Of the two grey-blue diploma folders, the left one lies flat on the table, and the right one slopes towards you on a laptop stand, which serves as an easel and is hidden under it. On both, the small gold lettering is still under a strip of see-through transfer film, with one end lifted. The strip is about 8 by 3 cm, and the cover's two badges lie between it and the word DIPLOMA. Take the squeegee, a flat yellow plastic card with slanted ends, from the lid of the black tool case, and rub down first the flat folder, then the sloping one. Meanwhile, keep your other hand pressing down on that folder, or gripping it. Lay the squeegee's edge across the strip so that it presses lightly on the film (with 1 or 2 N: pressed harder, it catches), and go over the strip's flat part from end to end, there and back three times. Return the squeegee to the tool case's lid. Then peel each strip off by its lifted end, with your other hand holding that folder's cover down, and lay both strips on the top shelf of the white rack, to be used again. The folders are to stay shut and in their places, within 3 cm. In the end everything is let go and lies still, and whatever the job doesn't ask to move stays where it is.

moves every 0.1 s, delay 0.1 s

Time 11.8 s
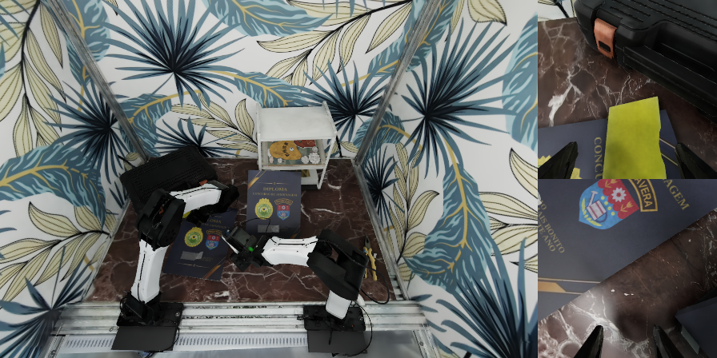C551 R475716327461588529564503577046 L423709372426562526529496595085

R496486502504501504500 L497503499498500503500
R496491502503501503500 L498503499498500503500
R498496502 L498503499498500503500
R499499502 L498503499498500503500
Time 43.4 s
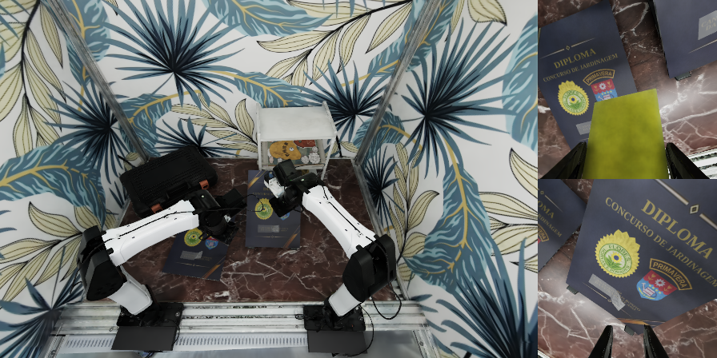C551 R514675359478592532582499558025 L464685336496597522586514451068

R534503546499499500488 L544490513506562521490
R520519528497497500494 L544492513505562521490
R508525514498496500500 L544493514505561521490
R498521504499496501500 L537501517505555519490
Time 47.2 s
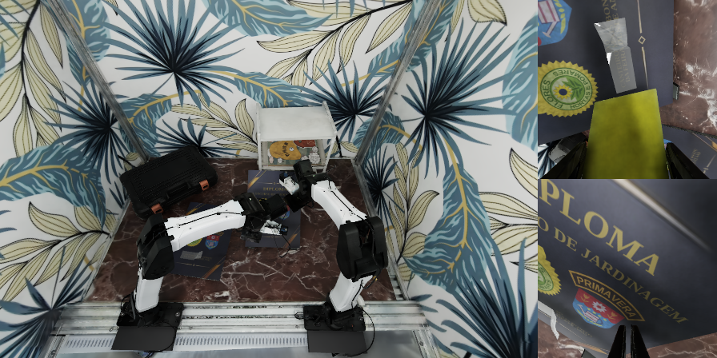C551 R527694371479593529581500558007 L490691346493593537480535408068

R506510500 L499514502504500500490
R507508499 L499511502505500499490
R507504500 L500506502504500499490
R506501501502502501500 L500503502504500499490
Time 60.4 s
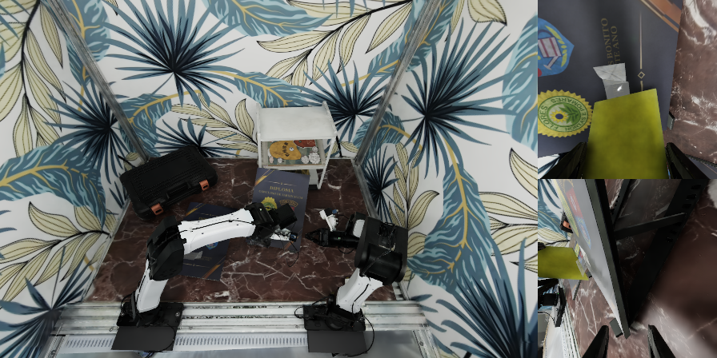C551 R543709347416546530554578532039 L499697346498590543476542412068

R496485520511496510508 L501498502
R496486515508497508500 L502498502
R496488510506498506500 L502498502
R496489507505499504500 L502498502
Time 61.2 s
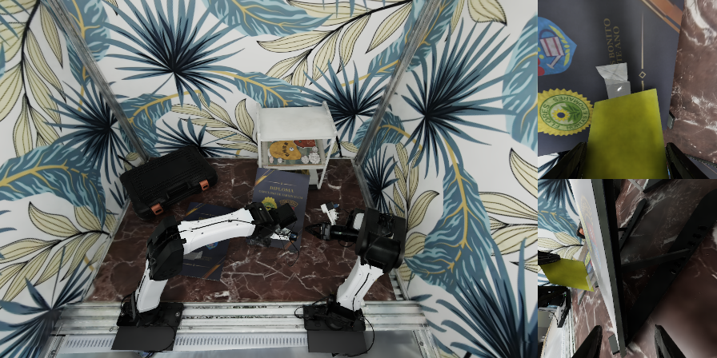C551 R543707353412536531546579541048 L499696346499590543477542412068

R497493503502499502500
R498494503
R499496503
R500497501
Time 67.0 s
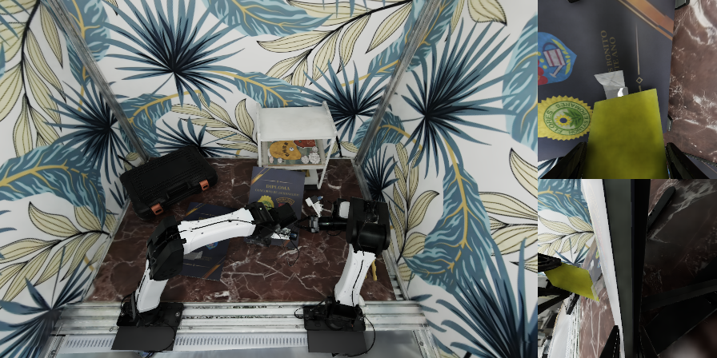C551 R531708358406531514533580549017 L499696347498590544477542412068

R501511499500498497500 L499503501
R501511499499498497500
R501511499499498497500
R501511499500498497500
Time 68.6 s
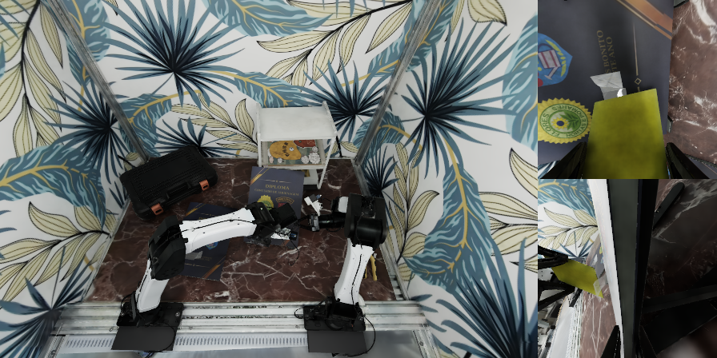C551 R531708359404529507528580553015 L499697347497590544477542412068

R503513492500494494490
R503513493500495494490
R503513495500495494490
R503513496500496494490
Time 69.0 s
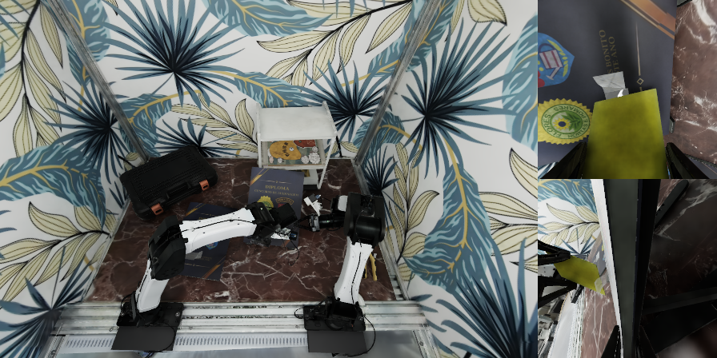C551 R531708358404528504526581553015 L499697347497590544477542412068

R503513496500496494490
R503512496500497494490
R503513496500497494490
R503513496500497494490
R503513496500497494490 L499499502498501501490
R503513496500497494490 L498499506497502502490
R503513496500497494490 L499500509497503502490
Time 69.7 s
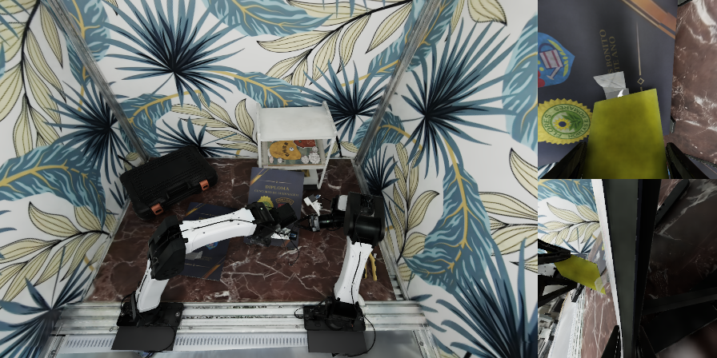C551 R531708358404528504526581553015 L499697347497590543477542412068

R503513496500497494490 L501502511496504502490
R503513496500497494490 L503505508496504501490
R503513496500497494490 L505506505497503501490
R503513496500497494490 L505505502498502500490
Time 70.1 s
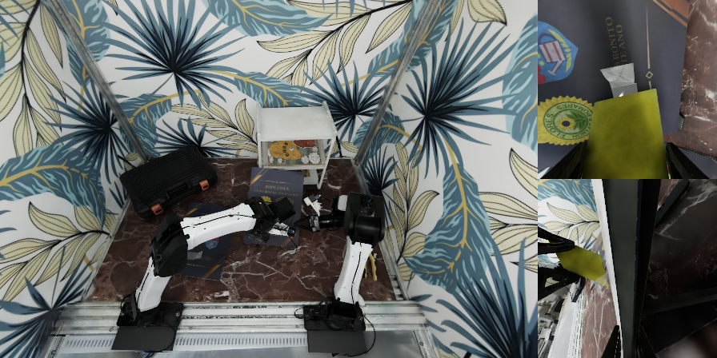C551 R531708358404528504526581553015 L497697351495591542475540412068

R503512496500497494490 L506503501
R503513496500497494490 L501504501
R503512496500497494490 L497504502498500500490
R503512496500497494490 L493504502
R503512496500497494490 L488504502497499501490
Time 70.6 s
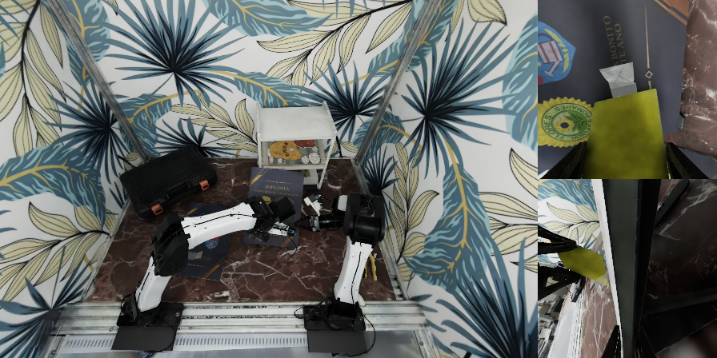C551 R531708358404528504526581553015 L497697351495591541475539411068

R503513496500497494490 L483502502497498502490
R503513496500497494490 L479501502498497502490
R503512496500497494490 L474500502498497503490
R503513496500497494490 L473499502498497504490
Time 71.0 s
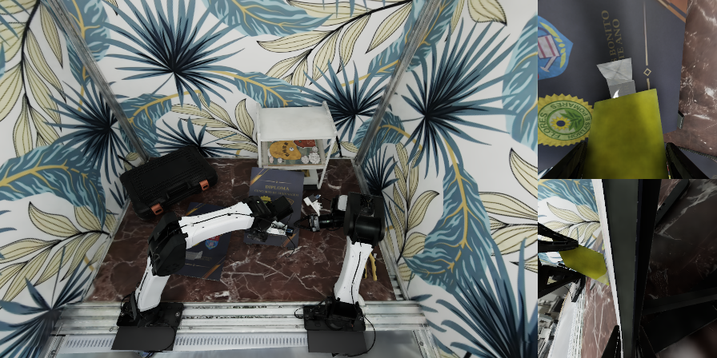C551 R531708358404528504526581553015 L495698351496592540476538411068

R503513497500497494490 L479498504499497503490
R503513497500497494490 L481497503500497503490
R504513497500497494490 L481497503500498503490
R504512497500497494490 L481498503500498503490
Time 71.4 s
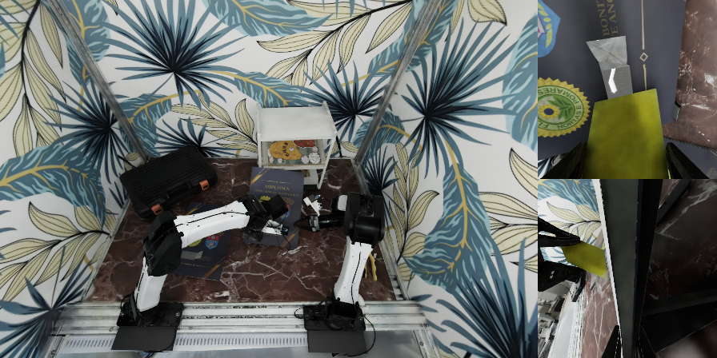C551 R531708357404528503526581553015 L491698351494592538477536410068

R504512497500497494490 L484497504500498502490
R504512497500497494490 L486497503500498502490
R504512497500497494490 L491496502
R504512497500497494490 L494495501
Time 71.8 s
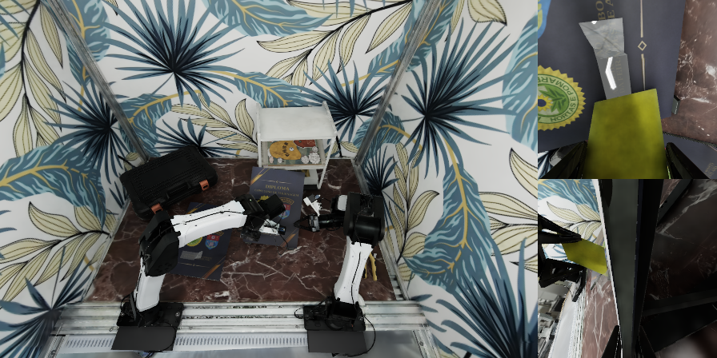C551 R531708357404529503526581553015 L489698351493592538478535409068

R504512497500497494490 L494496502
R504512497500497494490 L494496502
R504512497500497494490 L495497503
R504512497500497494490 L496498504
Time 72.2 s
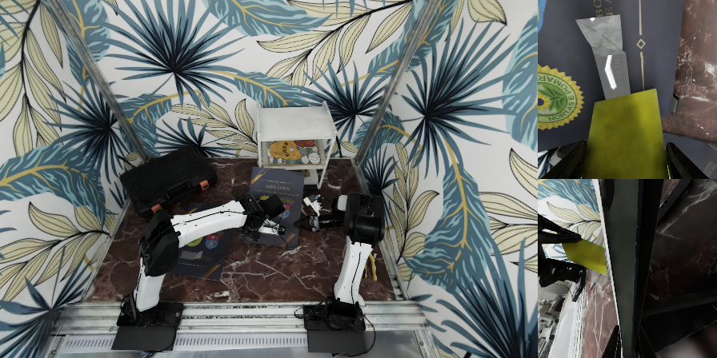C551 R531708357404529503526581553015 L488698351492592537478535409068

R504512497500497494490 L496498505
R504512497500497494490 L500500500500500500490
R504512497500497494490
R504512497500497494490
R504512497500497494490
R504512497500497494490
R504512497500497494490
R504512497500497495490
R504512498500497495490
R504512497500497494490
R504512497500497494490
R504512497500497494490
R504512498500497494490
R504512497500497494490 L495499500
R504512498500497494490 L491498501500498501490
R504512497500497494490 L489498501
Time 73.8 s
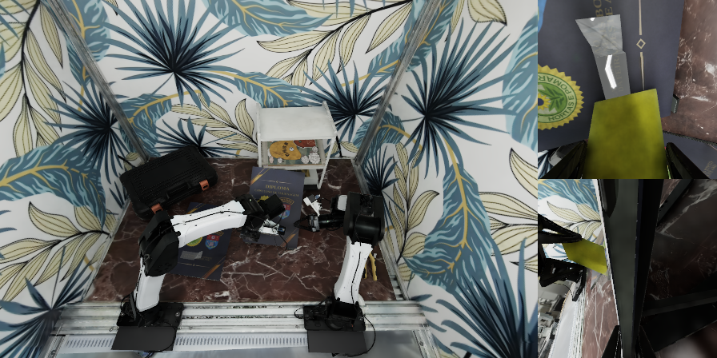C551 R531708357404528503526581553015 L488698351492592537478535409068

R504512498500497494490 L488497501
R504512498500497494490 L497497501
R504512498500497494490 L507495500501501498490
R504512498500498494490 L514494499501502498490
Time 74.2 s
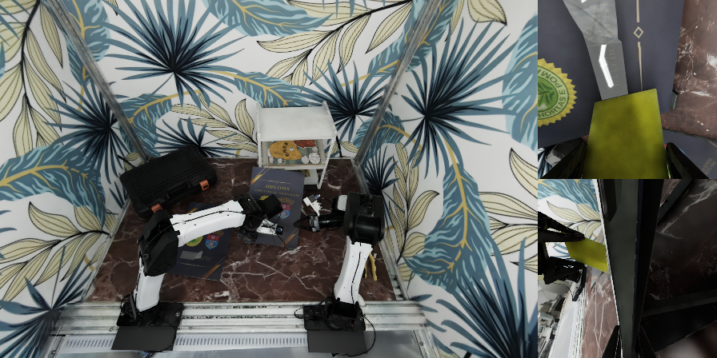C551 R531708357404529503526581553015 L486699351490593536478534408068

R504512498500498494490 L519495499502503497490
R504512498501497494490 L524497500502503497490
R504512498501497494490 L527502498501504497490
R504512498501497494490 L531503497501505497490
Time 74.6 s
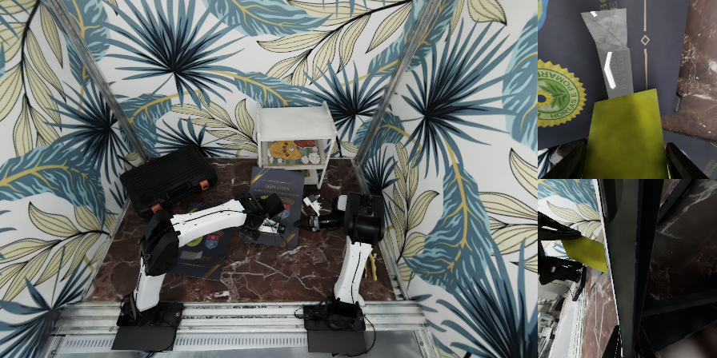C551 R531708357404529503526581553015 L488697351490592538477535409068

R504512498500498494490 L534504497501505496490
R504512498500498495490 L538504497501505494490
R504512498501497494490 L536504497501505494490
R504512498501497495490 L528503497501504494490
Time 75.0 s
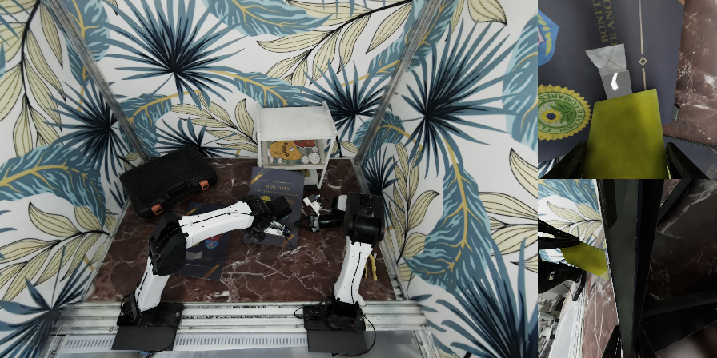C551 R531708357404529503526581553015 L494698351492592539474536410068

R504512498501498495490 L523502498500503495490
R504512498500498495490 L513501499500501496490
R504512498500498494490 L504500501499500497490
R504512498501498495490 L497500501499499497490
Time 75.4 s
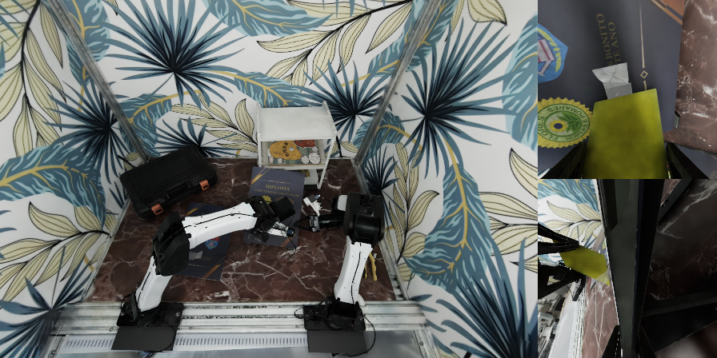C551 R531708357404529503526581553015 L496698350493592540473537411068

R504512498501498495490 L493500501499498498490
R504513498501498495490 L487499500499498498490
R504512498501498495490 L482498501498497499490
R504512498501498495490 L476497502498496500490
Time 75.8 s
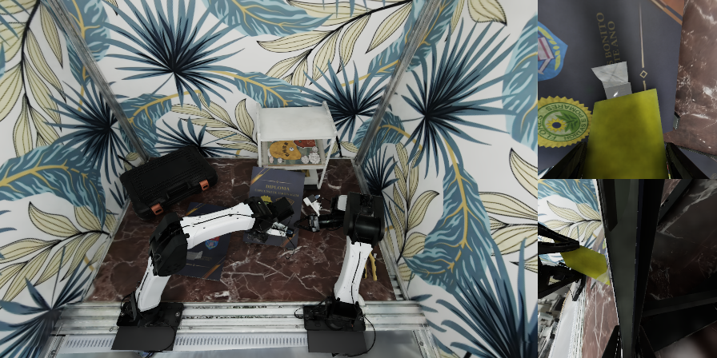C551 R531708357404529503526581553015 L495698350495592540474537411068

R504512498501498495490 L475496504498495501490
R504512498501498494490 L477495504499496501490
R504512498501498495490 L478495503499496501490
R504512498501498495490 L481495502500497501490
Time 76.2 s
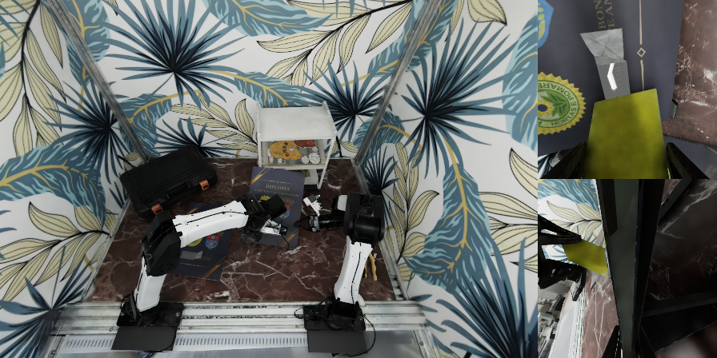C551 R531708357404529502526581553015 L489698351493593537478535409068

R504512498501498495490 L484496502500497501490
R504512498501498495490 L497496501501499500490
R504512498501498495490 L509494499502501499490
R504512498501498495490 L514494499502502498490
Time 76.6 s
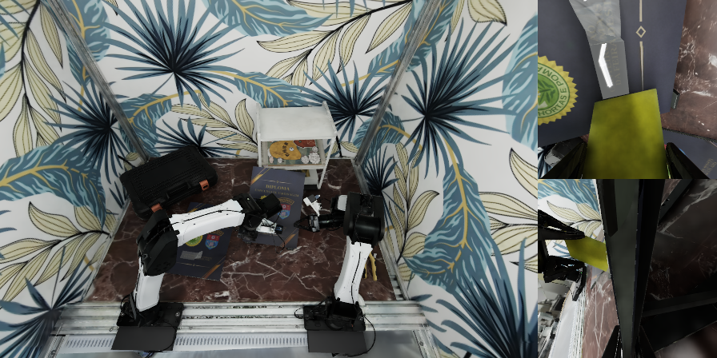C551 R531708357404529502526581553015 L485699351490593536479534408068

R504512498501498495490 L519495499502503498490
R504512498501498495490 L525498499502504497490
R504512498501498495490 L528502496501505498490
R504512498501498495490 L530504496501505498490
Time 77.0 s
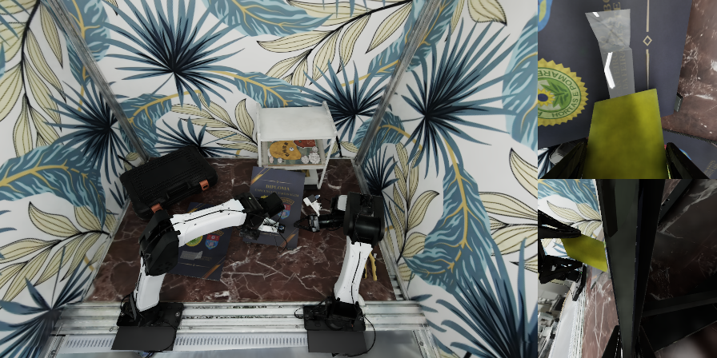C551 R531708357404529502526581553015 L488697352491592538478535409068

R504512498501498495490 L534504496501505496490
R504512498501498495490 L532504496501505496490
R504512498501498495490 L529504497501504496490
R504512498501498495490 L525503498501503496490
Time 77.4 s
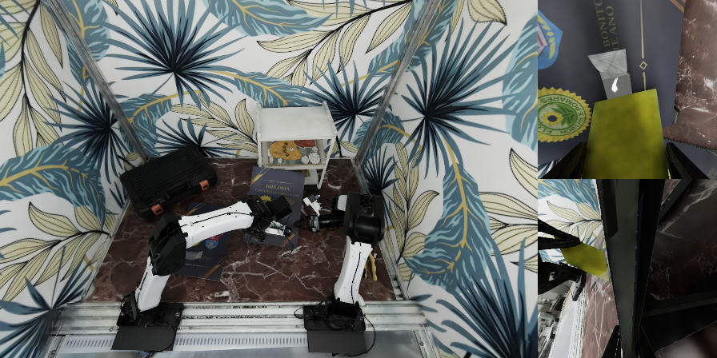C551 R531708357404529502526581553015 L494698351493592539475536410068

R504512498501498495490 L522503498501503496490
R504512498501498495490 L511502500500501497490
R504512498501498495490 L502501502500500498490
R504512498501498495490 L496501502499499498490
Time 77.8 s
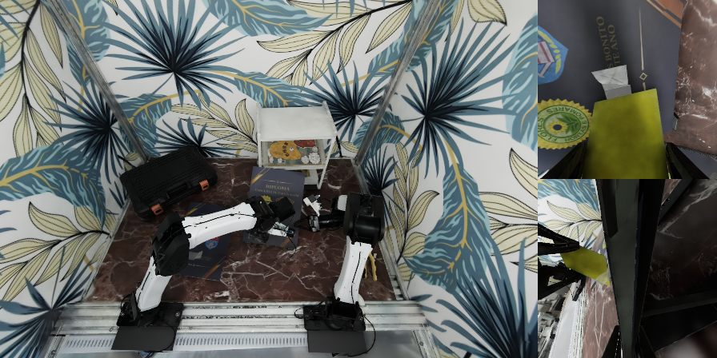C551 R531708357404529502526581553015 L497698350494592539474537411068

R504512498501498495490 L493501501499499499490
R504512498501498495490 L486500501499498499490
R504512498501498495490 L481498502498497500490
R504512498501498495490 L475497503498496501490
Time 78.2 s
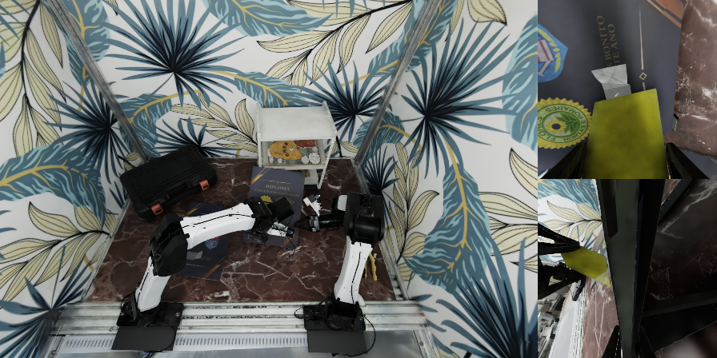C551 R531708357404529502526581553015 L496698350495592539475537411068

R504512498501498495490 L473496504499495502490
R504512498501498495490 L473495503499495502490
R504512498501498495490 L475495503499496502490
R504512498501498495490 L480496503500496502490
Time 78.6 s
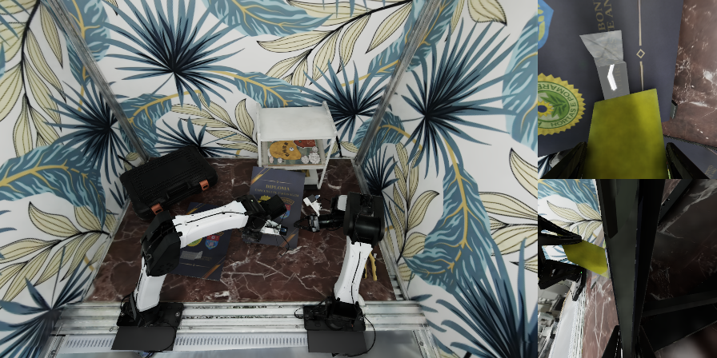C551 R531708357404529502526581553015 L489698351493593537478535409068

R504512498501498495490 L484496502500497502490
R504512498501498495490 L495496501501499501490
R504512498501498495490 L508494499501501499490
R504512498501498495490 L514495498502502498490
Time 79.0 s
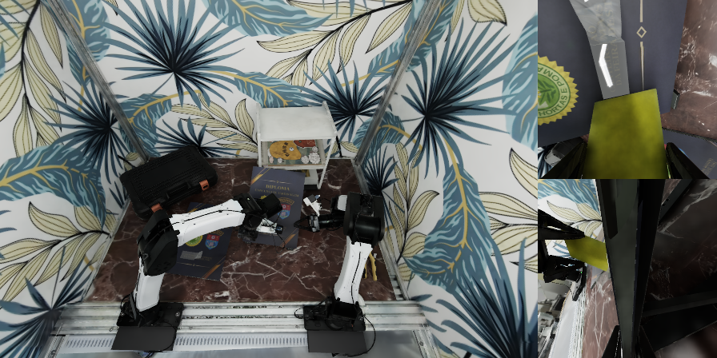C551 R531708357404529502526581553015 L486698351490593536479534408068

R504512498501498495490 L519495499502503498490
R504512498501498495490 L524499499502504497490
R504512498501498495490 L528502497501504497490
R504512498501498495490 L529503496501505497490
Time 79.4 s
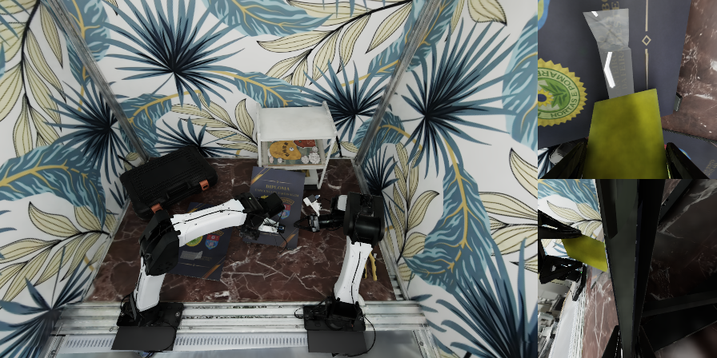C551 R531708357404529502526581553015 L488697352491592538478535409068

R504512498501498495490 L532503496501505496490
R504512498501498495490 L531504498501504495490
R504512498501498495490 L528504498501504495490
R504512498501498495490 L524504499500503495490
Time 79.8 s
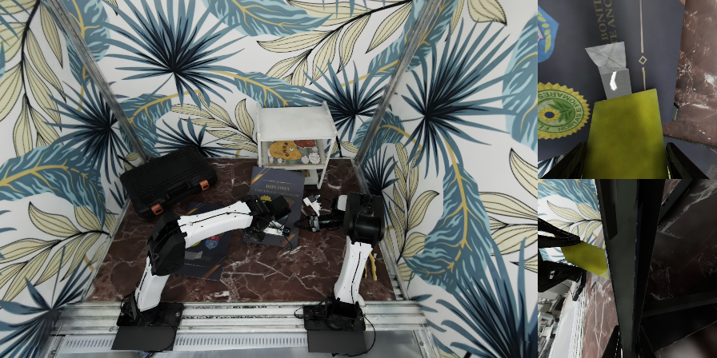C551 R531708357404529502526581553015 L493698351492592539475536410068

R504512498501498495490 L524504499500503495490
R504512498501498495490 L524504499500503495490
R504512498501498495490 L523504498500503496490
R504512499501498495490 L517503498500502496490
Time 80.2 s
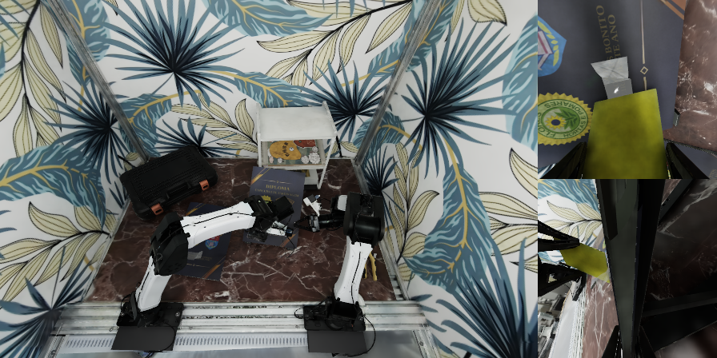C551 R531708357404529502526581553015 L495698351493592539474536411068

R504512498501498495490 L512501498500501496490
R504512498501498495490 L510501498500501497490
R504512498501498495490 L510502499500501497490
R504512498501498495490 L511504500500501497490
R504512498501498495490 L511505501500501497490
R504512498501498495490 L500500500500500500490
R504512498501498495490
R504512499501498495490
R504512499501498495490 L502500498
R504512499501498495490 L503500498
R504512498501498495490 L502500499
R504512498501498495490
R504512498501498495490
R504512498501498495490
R504512499501498495490
R504512498501498495490
R504512498501498495490
R504512498501498495490 L505500498
R504512499501498495490 L510500498500502499490
R504512498501498495490 L515501498
R504512498501498495490 L519501498501503498490
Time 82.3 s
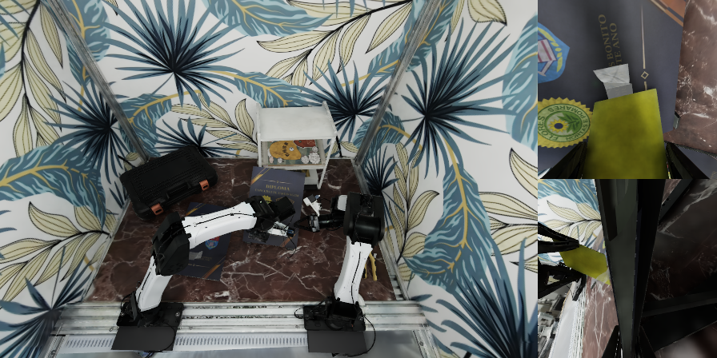C551 R531708357404529502525581553015 L497698351494592540474537411068

R504512499501498495490 L518502497501503498490
R504512499501498495490 L515503497
R504512499501498495490 L512502500
R504512499501498495490 L512502500
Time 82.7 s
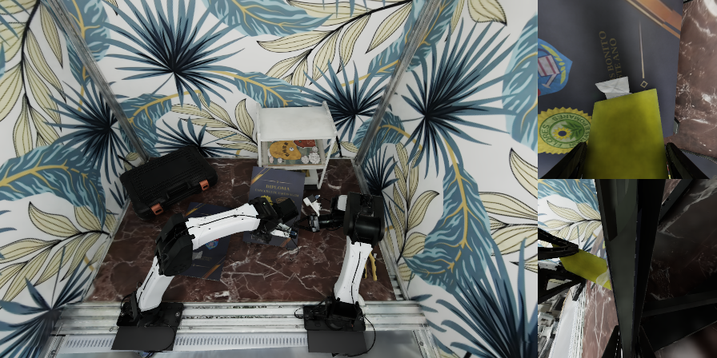C551 R531708357404529502525581553015 L499698350494591540472537412068

R504512498501498495490 L505501502500500498490
R504512499501498495490 L499500503
R504512498501498495490 L493500503500498499490
R504512498501498495490 L488499503
R504512499501498495490 L482498502499497500490
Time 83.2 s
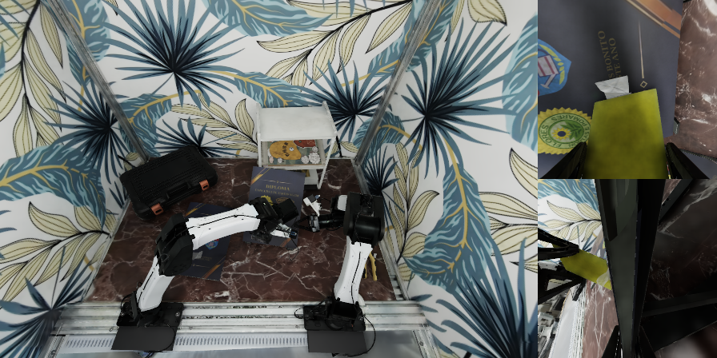C551 R531708357404529502525581553015 L499698350495591541472538412068

R504512498501498495490 L476496504498496501490
R504512499501498495490 L471495505498495502490
R504512499501498495490 L468494506498494502490
R504512498501498495490 L467494506499494503490
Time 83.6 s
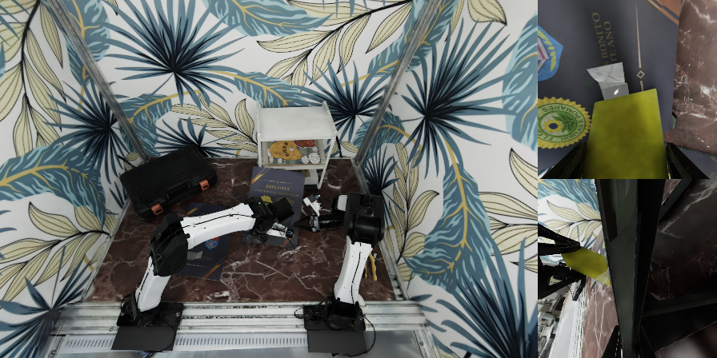C551 R531708357404529502525581553015 L494698350493592539474536410068

R504512499501498495490 L470494505499495503490
R504512499501498495490 L475494504500496503490
R504512499501498495490 L479495504500496502490
R504512499501498495490 L491495502500498502490
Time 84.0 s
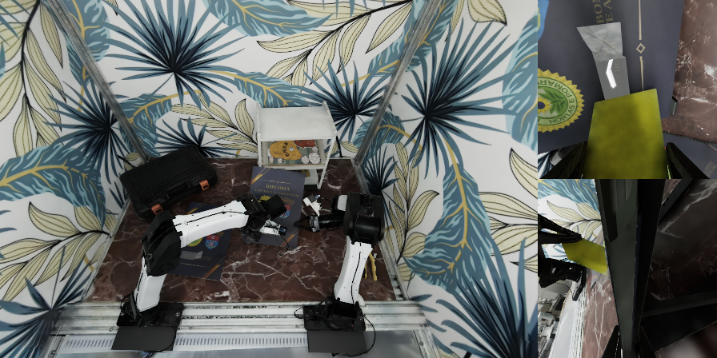C551 R531708357404529502525581553015 L488698351491592537477535409068

R504512499501498495490 L501496501501500501490
R504512499501498495490 L509496500501501500490
R504512499501498495490 L517497500502502499490
R504512499501498495490 L522499500502503498490
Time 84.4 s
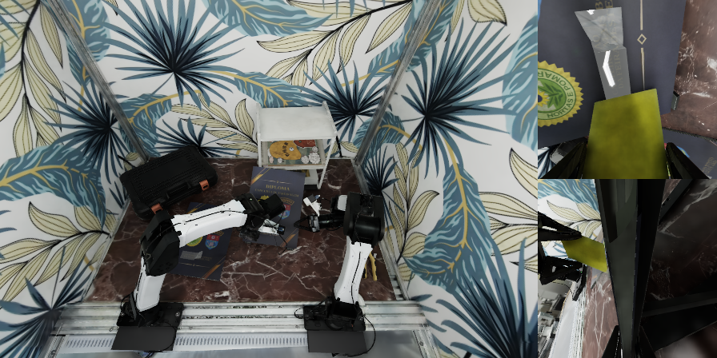C551 R531708357404529502525581553015 L488697351490592538477535409068

R504512499501498495490 L526502497501504498490
R504512499501498495490 L527503497501504498490
R504512499501498495490 L527502499501504498490
R504512499501498495490 L521502500501503498490
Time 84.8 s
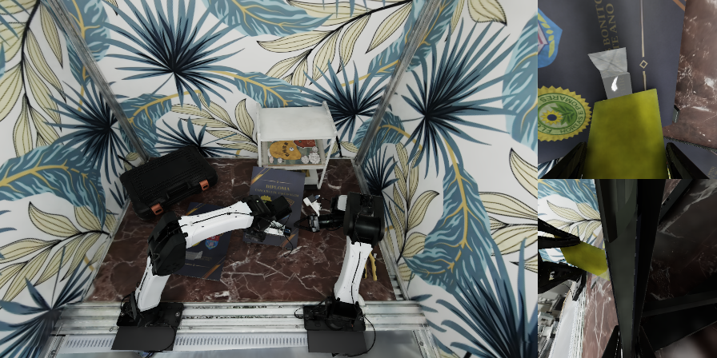C551 R531708357404529502525581553015 L494698351493592539474536410068

R504512499501498495490 L518503500501503498490
R504512499501498495490 L516504500
R504512499501498495490 L517504501501502498490
R504512499501498495490 L516504501501502498490
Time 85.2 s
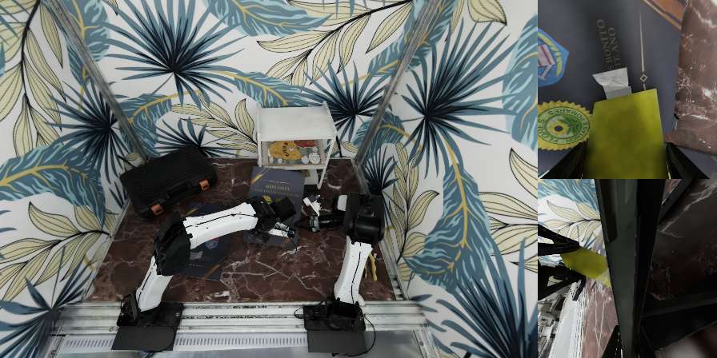C551 R531708357404529502525581553015 L498698350494592540473537411068

R504512499501498495490 L515504501
R504512499501498495490 L514504501
R504512499501498495490 L512503501
R504512499501498495490 L511502501
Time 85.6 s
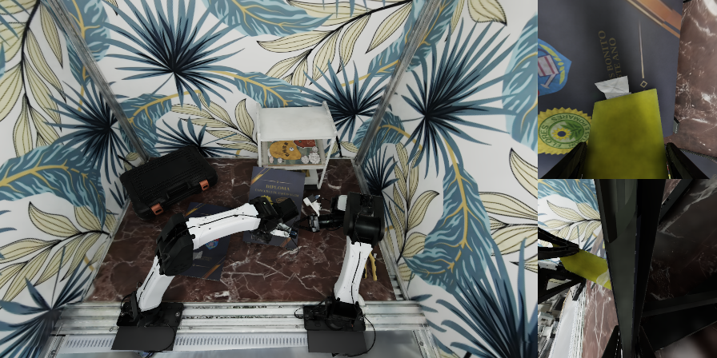C551 R531708357404529502525581553015 L499698350494592540472537411068

R504512499501498495490 L511502501501501497490
R504512499501498495490 L511502501501501497490
R504512499501498495490 L511503502501501497490
R504512499501498495490 L511504502501501497490
R504512499501498495490 L500500500500500500490
R504512499501498495490
R504512499501498495490
R504512499501498495490
R504512499501498495490
R504512499501498495490
R504512499501498495490
R504512499501498495490
R504512499501498495490
R504512499501498495490
R504512499501498495490
R504512499501498495490
R504512499501498495490 L496499500
R504512499501498495490 L492498501500499501490
R504512499501498495490 L488498501499498501490
R504512499501498495490 L483497501499498501490
R504512499501498495490 L478496500499497502490
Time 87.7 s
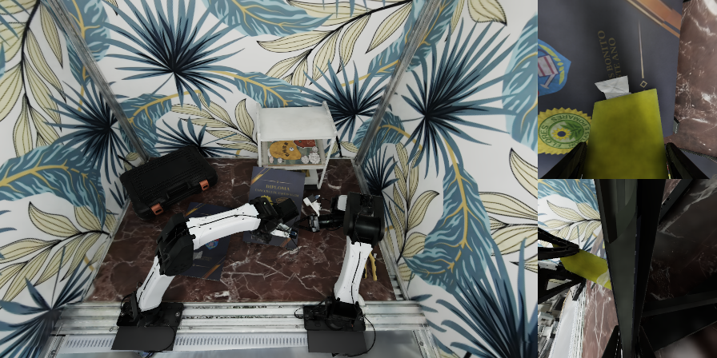C551 R531708357404529502525581553015 L499698350494591540472537411068

R504512499501498495490 L474495501498496502490
R504512499501498495490 L470494503498495503490
R504512499501498495490 L469492504499495503490
R504512499501498495490 L473493504499495503490
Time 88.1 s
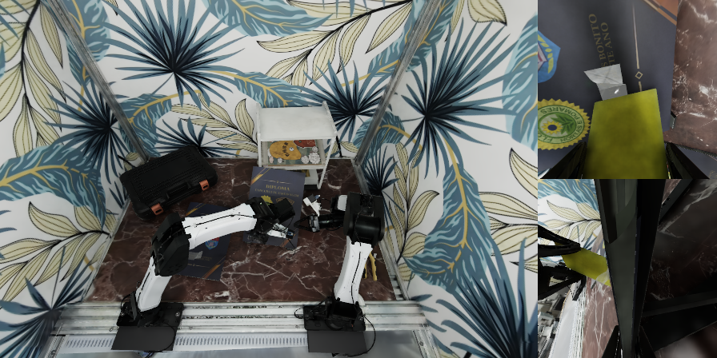C551 R531708357404529502525581553015 L495699349493592539473536411068

R504512499501498495490 L475493504499495503490
R504512499501498495490 L477493504500496502490
R504512499501498495490 L475494504500496503490
R504512499501498495490 L476493504500496503490
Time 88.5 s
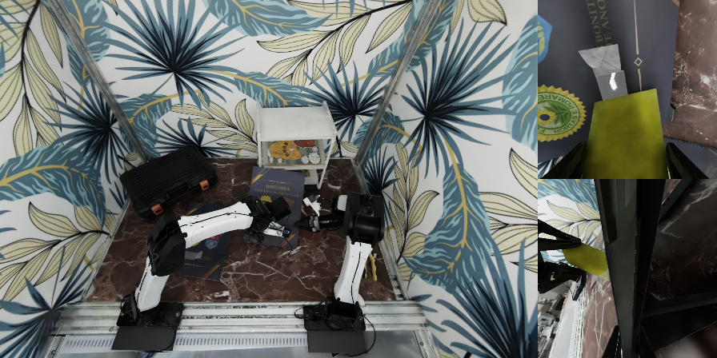C551 R531708357404529502525581553015 L491698350491592538475535410068

R504512499501498495490 L480493504500496502490
R504512499501498495490 L484492502500497502490
R504512499501498495490 L487492501500498502490
R504512499501498495490 L488493501500498502490
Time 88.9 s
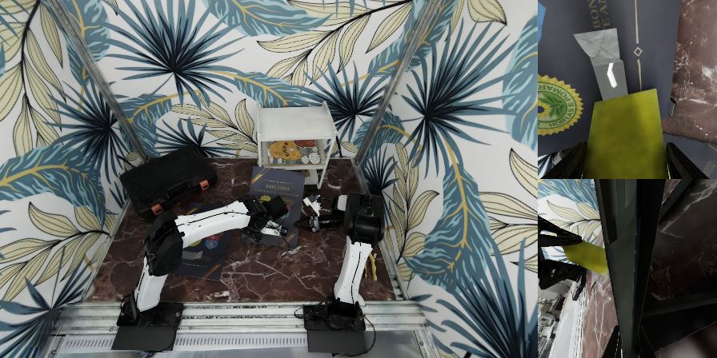C551 R531708357404529502525581553015 L490698350491592537475534409068

R504512499501498495490 L488493501500498502490
R504512499501498495490 L488493502500498502490
R504512499501498495490 L489494502500498502490
R504512499501498495490 L488495503500498502490
R504512499501498495490 L500500500500500500490
R504512499501498495490
R504512499501498495490
R504512499501498495490
R504512499501498495490
R504512499501498495490
R504512499501498495490
R504512499501498495490
R504512499501498495490
R504512499501498495490
R504512499501498495490
R504512499501498495490
R504512499501498495490 L495498501500499500490
R504512499501498495490 L490498501501498500490
R504512499501498495490 L490499502
R504512499501498495490 L487498502502498500490
R504512499501498495490 L487498504502497500490
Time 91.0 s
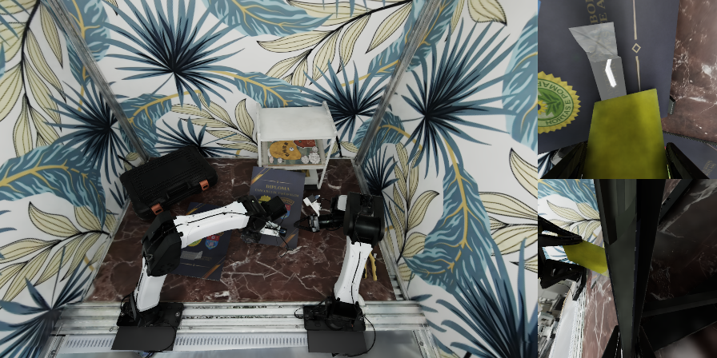C551 R531708357404529502525581553015 L489698350491592538476535409068

R504512499501498495490 L487498505502497501490
R504512499501498495490 L488498506503497501490
R504512499501498495490 L490497505503498500490
R504512499501498495490 L494496503503498500490
